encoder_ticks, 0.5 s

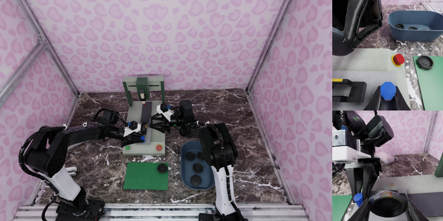R joints 23 124 74 32 -70 -14, 389 39 147, -9 99 -11, 99 8 -7, 48. L joints -12 98 51 -11 55 54, 316 89 96, 10 -87 -48, -99 -11 0, 19. Camera -123 -116 898, 62 10 -78, 12 -99 -3
2315,3463,2887,2412,1248,1889,48,1906,3168,2623,1926,2676,2663,19

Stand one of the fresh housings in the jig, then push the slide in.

2352,3503,2927,2527,1268,1965,38,1903,3167,2624,1922,2681,2657,14
